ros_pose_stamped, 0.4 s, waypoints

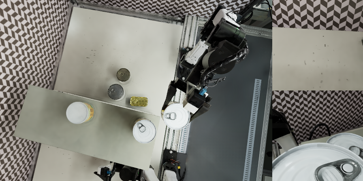R 117 -3 526, 34 89 -29, 94 -35 1, 74. L 379 316 120, 98 9 -16, 9 -100 0, 95. Camera 232 4 1038, 3 -9 -100, -98 -18 -1
right_pose: {position: {x: 0.1171, y: -0.0030, z: 0.5255}, orientation: {x: -0.660, y: -0.460, z: -0.490, w: 0.337}}
right_gripper: {position: 0.0740}
left_pose: {position: {x: 0.3795, y: 0.3160, z: 0.1204}, orientation: {x: -0.762, y: -0.033, z: -0.646, w: 0.029}}
left_gripper: {position: 0.0950}

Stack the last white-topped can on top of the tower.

right_pose: {position: {x: 0.1183, y: -0.0013, z: 0.5523}, orientation: {x: -0.636, y: -0.435, z: -0.525, w: 0.361}}
right_gripper: {position: 0.0331}
left_pose: {position: {x: 0.3795, y: 0.3161, z: 0.1207}, orientation: {x: -0.761, y: -0.033, z: -0.647, w: 0.030}}
